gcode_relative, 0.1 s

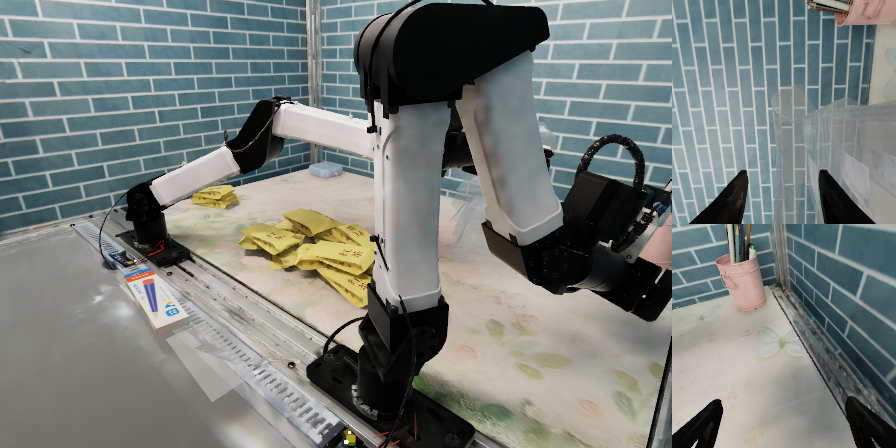R 347 -468 96, 89 -25 -37, -31 -95 -10, 92. L 461 -238 235, 97 -25 -2, -1 3 -100, 55. Camera -292 -502 377, 67 63 -39, 68 -73 0

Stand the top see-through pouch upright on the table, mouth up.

T2 G91 G1 X0.2 Y-0.4 Z-0.7 A0.0 B0.0 C0.0 S53.8
